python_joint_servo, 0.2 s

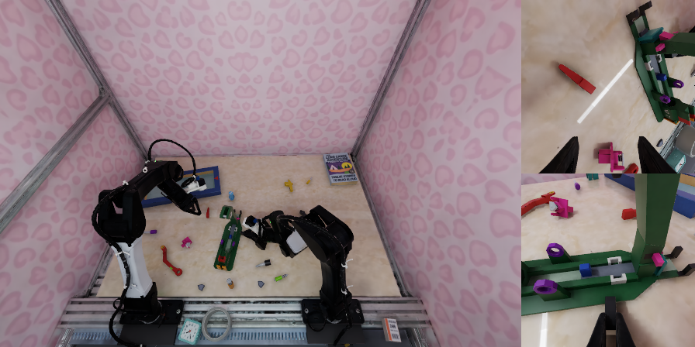R joints 33 111 31 49 -35 -19, 278 -7 22, 26 86 -44, 95 -30 -2, 9. L joints -2 119 94 -76 29 40, 351 209 87, -21 -48 -85, -57 -65 50, 56. Camera -114 -80 884, 64 1 -77, 0 -100 -2
right.servo_j([0.574, 1.946, 0.537, 0.847, -0.611, -0.331])
right.gripper.move(0.009)
left.servo_j([-0.042, 2.084, 1.649, -1.330, 0.510, 0.697])
left.gripper.move(0.056)

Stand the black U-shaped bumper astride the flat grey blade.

right.servo_j([0.590, 1.984, 0.589, 0.964, -0.629, -0.271])
right.gripper.move(0.000)
left.gripper.move(0.055)
